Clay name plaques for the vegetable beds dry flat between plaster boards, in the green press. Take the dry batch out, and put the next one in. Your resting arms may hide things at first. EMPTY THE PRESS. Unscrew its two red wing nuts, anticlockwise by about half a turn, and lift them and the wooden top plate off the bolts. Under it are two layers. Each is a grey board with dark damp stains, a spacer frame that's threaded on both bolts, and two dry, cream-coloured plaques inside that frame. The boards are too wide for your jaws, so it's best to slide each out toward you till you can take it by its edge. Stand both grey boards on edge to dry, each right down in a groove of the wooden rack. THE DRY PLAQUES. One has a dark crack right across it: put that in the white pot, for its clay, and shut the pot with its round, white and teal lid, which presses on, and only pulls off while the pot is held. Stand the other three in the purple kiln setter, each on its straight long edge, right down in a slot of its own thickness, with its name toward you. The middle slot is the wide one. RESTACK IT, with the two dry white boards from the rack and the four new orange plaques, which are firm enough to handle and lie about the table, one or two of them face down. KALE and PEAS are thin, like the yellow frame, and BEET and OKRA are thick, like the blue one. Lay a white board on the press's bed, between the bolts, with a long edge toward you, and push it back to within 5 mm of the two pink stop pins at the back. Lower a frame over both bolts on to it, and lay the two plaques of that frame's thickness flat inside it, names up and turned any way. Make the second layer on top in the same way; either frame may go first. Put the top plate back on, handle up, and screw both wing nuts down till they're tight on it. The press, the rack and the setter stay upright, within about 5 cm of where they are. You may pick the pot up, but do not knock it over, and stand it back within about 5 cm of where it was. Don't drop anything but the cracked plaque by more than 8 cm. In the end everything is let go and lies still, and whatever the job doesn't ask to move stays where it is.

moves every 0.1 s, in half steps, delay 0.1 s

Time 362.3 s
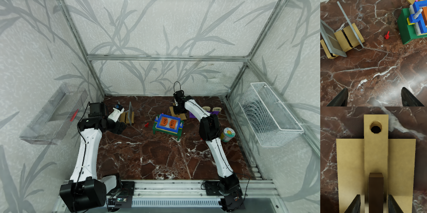C551 R540718411495594533599500517036 L443667351526582551589500454072

hold
hold
R503498497
R503498497
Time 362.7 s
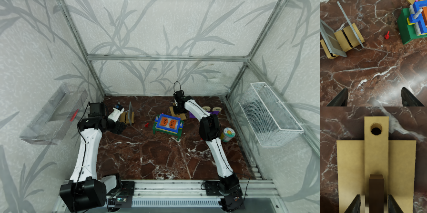C551 R540718411494594533599500517036 L443667351526582551589500454072

R501496499
R500496500
hold
hold
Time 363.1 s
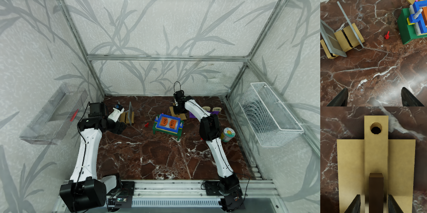C551 R540718411494594533599500517036 L443667351526582551589500454072

hold
R500500500500500500463
R500500500500500500463
R499502499499498501484
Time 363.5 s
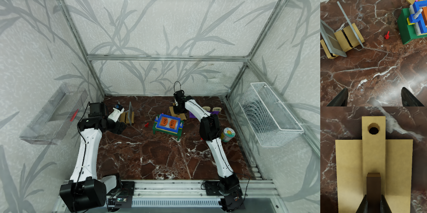C551 R540717411494594534599500517015 L443667351526582551589500454072

R501504499499500499484
R501504499499500499484
R504502493497500497490
R506502487493500496490
R509484478488500495490
R511464470486498495490
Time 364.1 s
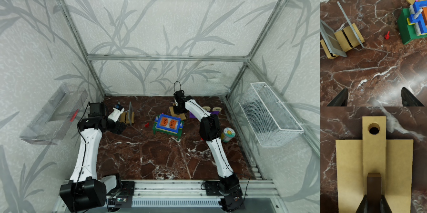C551 R540717410494594532599500517016 L443667351526582551589500454072

R501440499499498499490
R488426532513496504490
R476416557527494508490
R470430564533492511490
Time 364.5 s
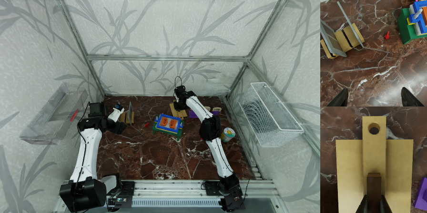C551 R539703412492593537598501518016 L443667351526582551589500454072

R478464537520488505490
R479478524514486502490
R482470500507478498490
R484462473500472494490
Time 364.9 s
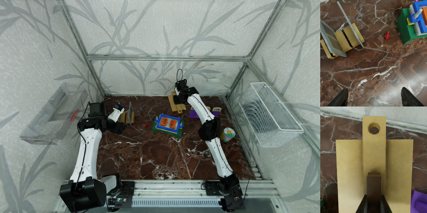C551 R536691418486586549597503523016 L443667351526582551589500454072

R489434437495464490490
R495402410495458490490
R502366384495454490490
R500344368498450493490
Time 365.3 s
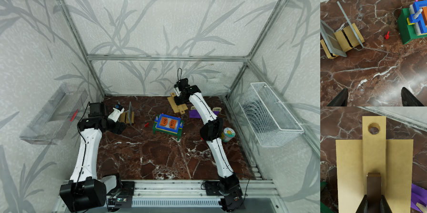C551 R538685409484590541593500537016 L443667351526582551589500454072

R489360372500446494490
R480396375498442493490
R470430387497438492490
R464450393498436493490
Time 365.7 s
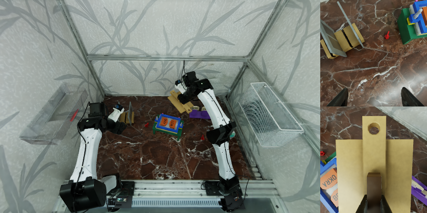C551 R538661392477589538582496558016 L443667351526582551589500454072

R454484405494434492490
R446508411491432492490
R425544440493432493490
R412580464491434495490
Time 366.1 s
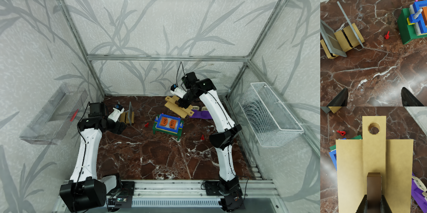C551 R533658378471592528560495579016 L443667351526582551589500454072

R418588475493442496490
R427586483493452499490
R446574489494466500490
R459560492493476502490
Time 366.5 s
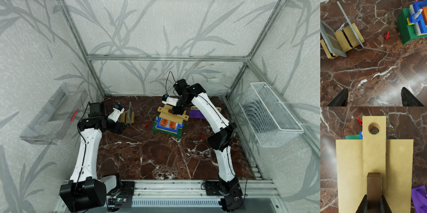C551 R524669372470594515538498593016 L443667351526582551589500454072

R469542496495484503490
R474526499497490503490
R477522498497492503490
R479522497496494502490
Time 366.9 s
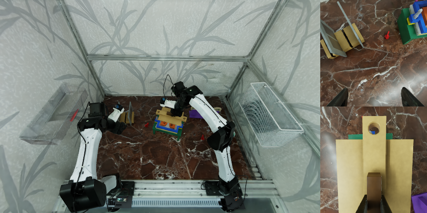C551 R522673372469594512532498595016 L443667351526582551589500454072

R480520495495494503490
R480518495495494503490
R483518495496494502490
R489518498
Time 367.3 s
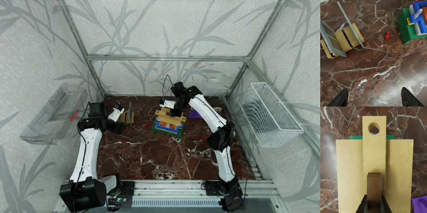C551 R521673372468594512531499595016 L443667351526582551589500454072

R494514500
R499510501
R501504501
hold
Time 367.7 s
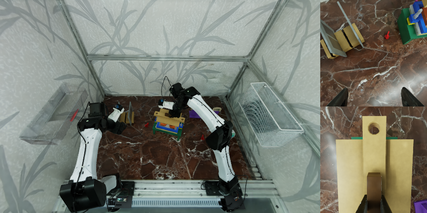C551 R519675371468594510529500596016 L443667351526582551589500454072

hold
hold
R501510499
R500524500
R501534499
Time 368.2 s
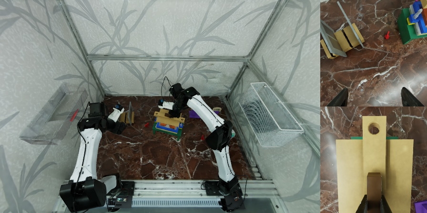C551 R519677371468594509529501596016 L443667351526582551589500454072

R500522503
R499510504507502507490
R499496501509502508490
R500488500510502507490
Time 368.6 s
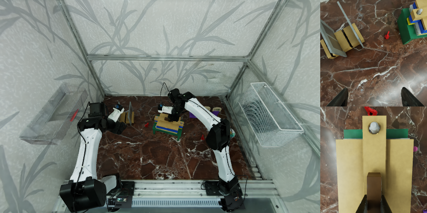C551 R519688371470595506529503596016 L443667351526582551589500454072

R501486501509502505490
R503490500506502505490
R503496500504502504490
R503500500
